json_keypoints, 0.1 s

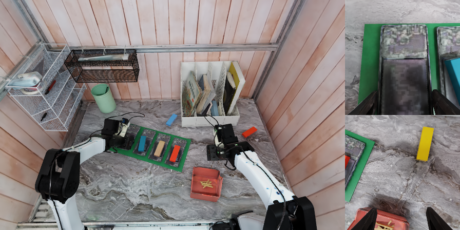R 301 -273 123, 45 3 -89, -1 -100 -4, 66. L 470 171 32, 51 -21 -83, -39 -92 -1, 75. Camera -77 -55 889, 63 -4 -78, -9 -100 -2
{"right": {"points": [247.1, -276.5, 230.1, 301.6, -230.2, 124.6, 300.8, -316.0, 121.5]}, "left": {"points": [409.0, 196.1, 131.5, 451.6, 126.8, 31.2, 489.2, 214.5, 31.9]}}

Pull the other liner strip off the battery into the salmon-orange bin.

{"right": {"points": [312.0, -293.6, 204.5, 387.7, -266.0, 107.9, 377.0, -340.8, 107.7]}, "left": {"points": [405.5, 196.8, 118.7, 451.9, 135.1, 19.0, 482.4, 207.0, 19.3]}}
